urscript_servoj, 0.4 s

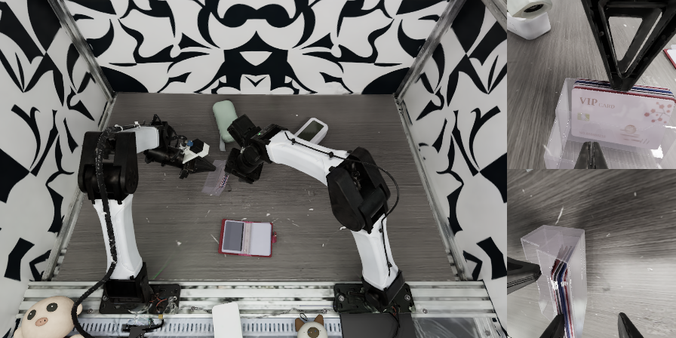R joints 43 125 99 -43 -13 60, 343 68 71, 10 41 -91, -23 -88 -42, 41. L joints 1 129 83 -49 65 99, 378 143 52, -7 -91 -42, -100 8 -1, 0. Camera -93 18 839, 51 -1 -86, 0 -100 1
servoj([0.7515, 2.1743, 1.7306, -0.7566, -0.2265, 1.0463]) # right
rq_move(139) # right
servoj([0.0164, 2.2430, 1.4403, -0.8577, 1.1302, 1.7201]) # left
rq_move(255) # left

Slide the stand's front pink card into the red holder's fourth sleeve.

servoj([0.7670, 2.2352, 1.7556, -0.7067, -0.2236, 1.0695]) # right
rq_move(143) # right
servoj([0.0186, 2.2701, 1.4274, -0.8317, 1.0342, 1.7167]) # left
